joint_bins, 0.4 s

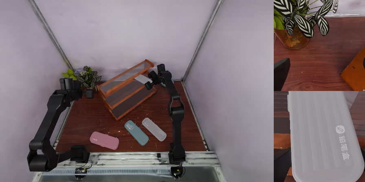R joints 7 130 126 -52 -23 -29, 550 -168 174, 46 45 -77, 69 -73 -1, 73. L joints 0 71 76 -46 0 1, 355 306 298, 76 0 -65, -1 -100 -1, 86. Camera -118 -68 878, 63 2 -77, 1 -100 -1

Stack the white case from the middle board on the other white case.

121 73 60 137 125 124 96 128 128 128 128 128 128 254
